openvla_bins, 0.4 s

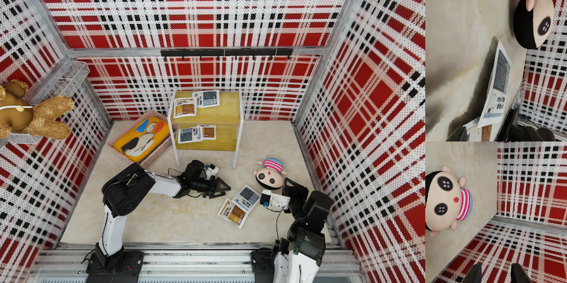R 272 158 726, -2 -48 88, -2 -88 -48, 25. L 57 222 887, 91 29 30, 41 -59 -70, 46. Camera 881, -1 -63 -77

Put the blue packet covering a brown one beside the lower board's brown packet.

128 128 128 128 128 128 75 128 130 129 127 130 130 134
